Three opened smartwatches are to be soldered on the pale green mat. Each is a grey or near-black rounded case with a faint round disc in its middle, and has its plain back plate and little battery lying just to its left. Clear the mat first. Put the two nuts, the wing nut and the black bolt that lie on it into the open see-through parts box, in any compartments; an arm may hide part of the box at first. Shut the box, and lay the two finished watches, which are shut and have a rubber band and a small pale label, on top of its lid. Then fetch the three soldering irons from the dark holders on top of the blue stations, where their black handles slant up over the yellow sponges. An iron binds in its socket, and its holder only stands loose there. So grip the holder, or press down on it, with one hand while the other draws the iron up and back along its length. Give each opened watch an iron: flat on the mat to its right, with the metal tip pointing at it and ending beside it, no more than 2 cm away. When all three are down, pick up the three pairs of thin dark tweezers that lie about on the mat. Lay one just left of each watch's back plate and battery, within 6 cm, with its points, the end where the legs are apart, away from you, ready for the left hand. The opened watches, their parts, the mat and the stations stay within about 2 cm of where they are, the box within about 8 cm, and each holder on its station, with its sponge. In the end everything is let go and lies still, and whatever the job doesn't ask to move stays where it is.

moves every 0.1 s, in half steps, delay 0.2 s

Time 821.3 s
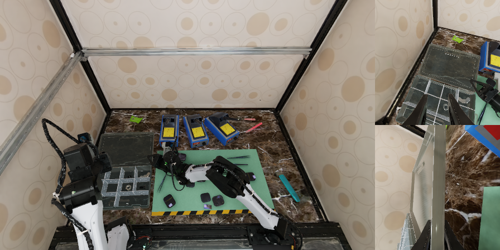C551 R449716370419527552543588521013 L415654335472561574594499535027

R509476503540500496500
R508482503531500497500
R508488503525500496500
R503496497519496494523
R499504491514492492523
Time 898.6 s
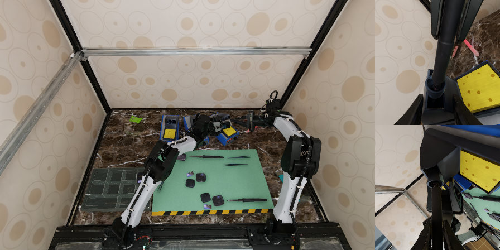C551 R563680404413538530509574433014 L550694416573520565535570438040

R525434426505494504490 L490526503492496505500
R531432428513492499490 L491530501491496507500
R533438423536488490490 L492520499489494507500
R531446417554482482490 L492512497488494508500
R512480392568472472490 L496482494491496507500
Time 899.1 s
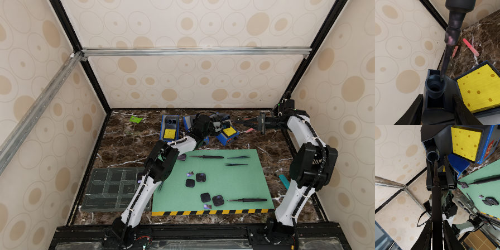C551 R570670391414540531511574434014 L550694416573520565535570438040

R500514372575466466490 L499454491492496505500
R492542365580460462490 L499444491495496502500
R493550374586458457490 L500434489
R495558394593454456490 L502438490
R494564406594452454490 L503438491
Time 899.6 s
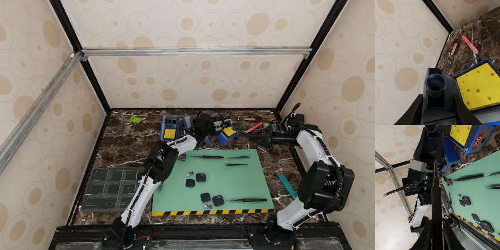C551 R571672368415543531533589468014 L549694416571526566534569436040

R494572419593448456490 L503438492506502496500
R492578424591446457490 L505438493506502496500
R491580433587442460490 L503438492506502496500
R489580438585440461490 L505440493507502494500
R488570451583438465490 L505440498509502493500
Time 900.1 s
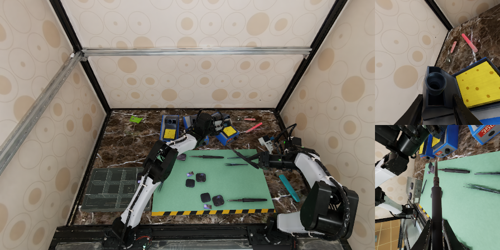C551 R568688348417549528555579526014 L548694416570529566534568435040

R487566459580436468490 L506440500512504490500
R486554474578432473490 L508442501514504490500
R484550481571428475490 L509442503515504488500
R485544499563428481490 L509444503515504488500
R486536514560428482490 L508446503514502490500
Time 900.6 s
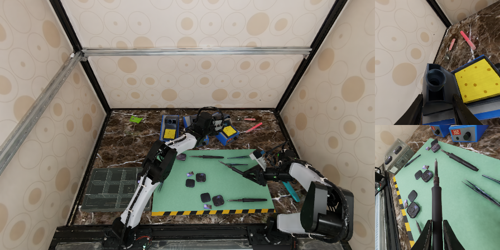C551 R566702339418554521548544576014 L547694415568532565533567433040

R490528533554434486490 L507454505512502490500
R490524539552440487490 L505464504511500493500
R491530535540454491490 L505480504506500496500
R490536528533464493490 L503492503
R488548515517476495490
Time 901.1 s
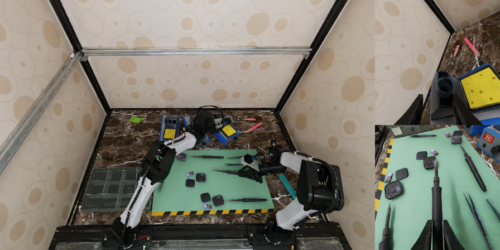C551 R563710344419558507513508599014 L548688415570526566535569436040

R486556503507484498490 L500504500
R486552491496492500490 L500508500
R488546481490496503490 L500510500
R492528480489498502490 L500510500
R495516483489498502490 L500508500
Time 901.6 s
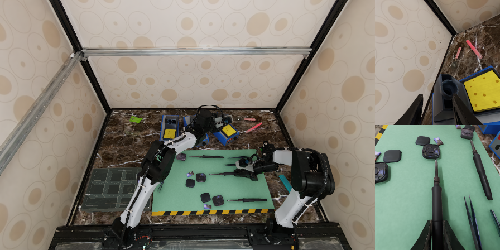C551 R561720348420560503500495600014 L549686415571524566536569437040

R497506486489500502490 L500508500
R497506486489500502490 L500508500
R497506486489500502490 L500508500
R497506486489500502490 L500508500
R497506486489500502490 L500508500
R497504486489500502490 L500508500
R499504487491500501490 L500508500
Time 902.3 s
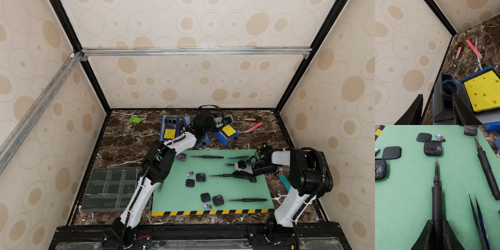C551 R560722347420560502499496600014 L549686415571524566536569437040

R500502487492500499490 L500508500
R500502487492498497490 L500508500
R500502487492498497490 L500508500
R501502492 L500508500
R500502494 L500506500
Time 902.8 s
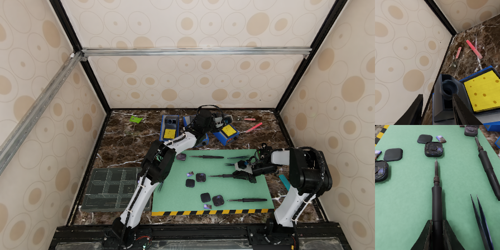C551 R560722346419559501499498600014 L549686415571524566536569437040

R501502496 L500506500
L500506500
L500506500
L500504500
L500504500
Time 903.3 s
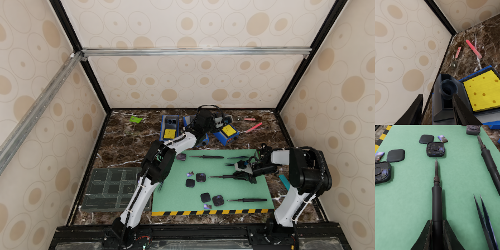C551 R560722345419559499499501600014 L549687415571525566535569437040

L500504500
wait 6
R500502500500500500518
R500502500500500500518
R499500502502502501515
R499496508505502504500
R499496508505504504500
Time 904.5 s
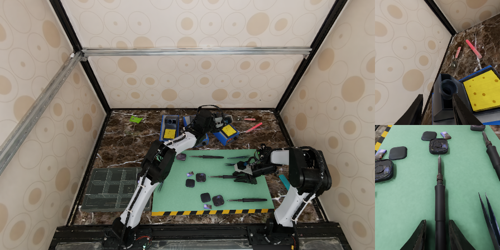C551 R560723344421561497498502600030 L549687415571525566535569437040

R499496508505502504500
R499496508505502504500 L486504486496502500500
R499496508505502504500 L473506471490502503500
R501480509505502504500 L474532437471504510500
R505466508505502504500 L480534409457508514500
R512430507 L509536378438514518500
R517392506503502503500 L534560346423518523500
R518386487503508503500 L555570335418520525488
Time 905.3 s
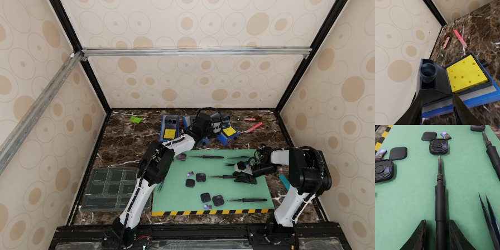C551 R560722344420560497498502600030 L545695408569539561530561427040

R515400461499512502500 L562566339417520527488
R508428422494510504500 L558548368430516523494
R503448405490508505500 L549564390439512522500
R503462424492506504500 L525584415449508524500
R501470447495504502500 L512586434460506521500
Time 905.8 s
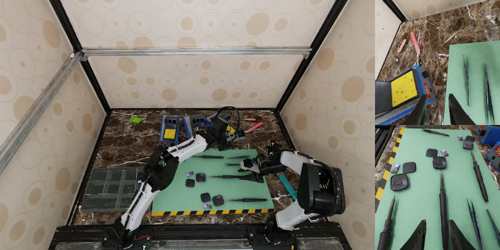C551 R562707339421561503502497600030 L561699382569565532514532406029

R502478473 L497560456471504515500
R502484484 L493532474482502508500
R502488490 L493516485488502504500
R501488492 L496512488491502501500
R502488494 L495512490491502501500
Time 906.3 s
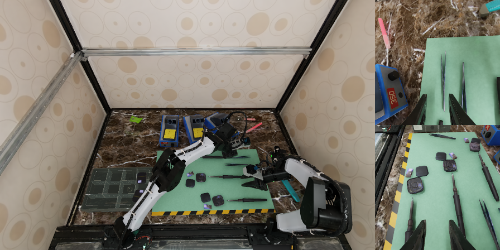C551 R563704331420561503503499600030 L564708374563575519510517402029

R502486494 L495512490491502501500
R501488496 L495512490493502502500
R500490500 L496510494495502502500
R499494502 L497510497
R499494504 L496508499
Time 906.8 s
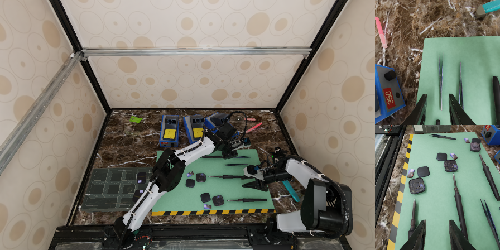C551 R563703330420560503504500600030 L564709373564575517509514401029

R500496504 L498506499
R500496506
R500496506
R500496506
R499496504
hold
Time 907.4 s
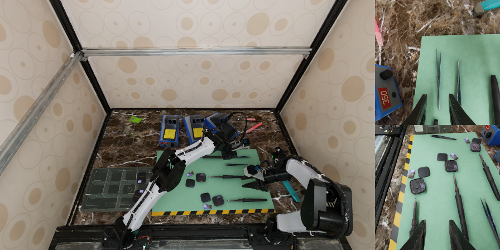C551 R563703330420560503504501600030 L564710372563576515508513401029

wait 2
L511518506
L523538508
L534556513
L538566512
L538548508
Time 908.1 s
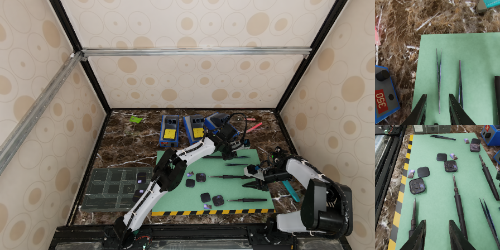C551 R563702330420560503504500600030 L565714373562577515508512401029

L536524507504500495500
L527498508507500494500
L518500503506500496500
L512498502
L510498502
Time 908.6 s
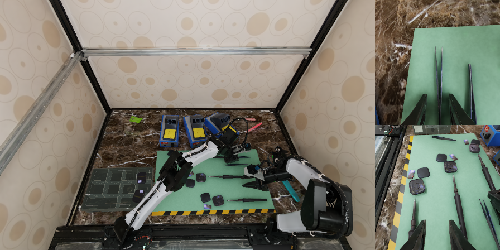C551 R563702330420560503504500600030 L569723374562577514507512401029

L509500499
L509500499
L506502500
L504502501
L499502504
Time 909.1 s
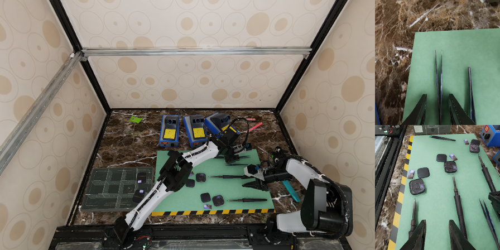C551 R563702330420560503504500600030 L570722374564576514507513401029

L498500506
L499498504
hold
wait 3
L499498502500498500471
L499500502500498500471
